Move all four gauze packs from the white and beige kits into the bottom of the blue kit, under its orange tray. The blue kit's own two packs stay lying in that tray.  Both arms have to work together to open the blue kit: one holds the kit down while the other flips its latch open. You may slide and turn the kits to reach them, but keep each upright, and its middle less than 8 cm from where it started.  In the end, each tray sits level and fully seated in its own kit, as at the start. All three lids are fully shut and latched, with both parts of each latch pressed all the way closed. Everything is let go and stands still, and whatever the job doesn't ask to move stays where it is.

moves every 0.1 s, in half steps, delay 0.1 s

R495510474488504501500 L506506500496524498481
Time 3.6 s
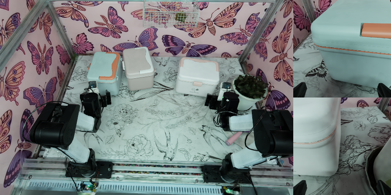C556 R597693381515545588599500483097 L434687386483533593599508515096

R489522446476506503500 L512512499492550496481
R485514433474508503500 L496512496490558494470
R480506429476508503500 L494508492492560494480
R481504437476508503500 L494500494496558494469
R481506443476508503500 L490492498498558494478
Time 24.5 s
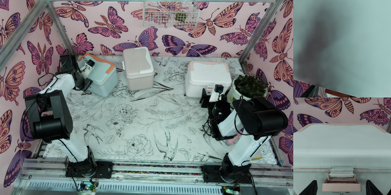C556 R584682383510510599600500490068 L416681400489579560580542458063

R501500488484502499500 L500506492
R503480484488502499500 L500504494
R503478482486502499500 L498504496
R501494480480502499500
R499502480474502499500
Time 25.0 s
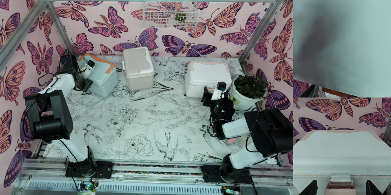C556 R585675381510512599600500490068 L416681399489580558581541458063

R499502480474504503500
R503504478472508505500
R473506481471502515495
R441506485471498521495
R397506489469488530490
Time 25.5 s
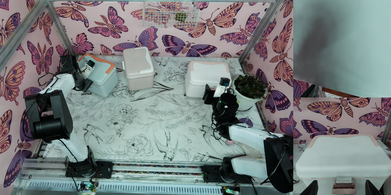C556 R581667378508518598599505491065 L416681399489580558581541458063

R373508492468484534492
R359510493468480538488
R354512495466480538492
R350522497464480538488
R348522497464480536491
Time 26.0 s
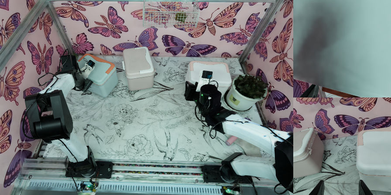C556 R551661378484529594596528508047 L416681399489580558581541458063

R348516497464478538487
R344512496466476538492
R340510494466474538488 L506502500500502498500
R335510492466472538492 L510502500500504496500
R335512492464472538487 L510502498500506492500
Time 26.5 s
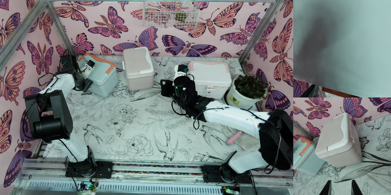C556 R518659378459537583583553517027 L416681399489580558581541458063

R335512492464472536491 L510504498499506486500
R335512492466472534489 L510504496497506482500
R335514490468472534493 L508506494497506478500
R346522498469474528493 L506506494495504478500
R354528505473476521500 L508508494495504476500
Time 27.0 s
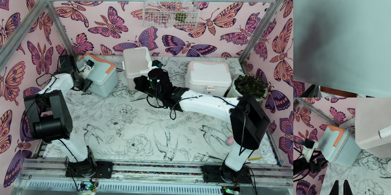C556 R484656379436536568563575519008 L417681398496581559582536456063

R371538520479484511494 L510510496493504474500
R383550532482488503500 L510514496493504474500
R398560541486492497500 L510518498491504472500
R408568549488494493500 L512522495489502473500
R416562552492498492500 L512522495489502473500
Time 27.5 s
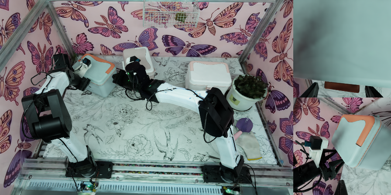C556 R459657386427534559553583518000 L417679399506581559585527455063

R418554552496498496500 L512520495489502473500
R434560539 L512520495489502473500
R447572527496498496500 L510520496489502473500
R465590514494498492500 L512520493489502471500
R470600507494498490500 L512518493489502471500
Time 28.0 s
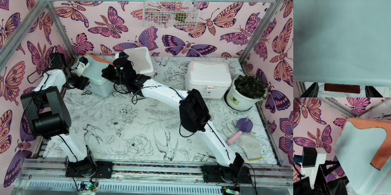C556 R446660397426531560550584519000 L417679399515581556587516454063

R474604505494498490500 L508518496489502473500
R474600505494498492500 L504518500489502477500
R480576503496498494500 L504520498491500482500
R484552501 L508520496491500486500
R490548496498498494500 L510518496493502488500
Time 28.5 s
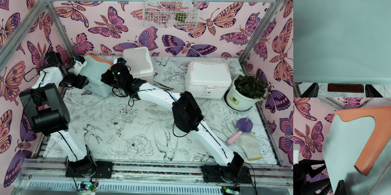C556 R443671399427533559552584517000 L416679399522581554588507454063

R492548496498498494500 L508518496493502488500
R492548496496498494500 L508518496493502488500
R492548496496498494500 L506518498494500490500
R492548494496498492500 L506516498496500492500
R496546494496498492500 L504510498498500494500
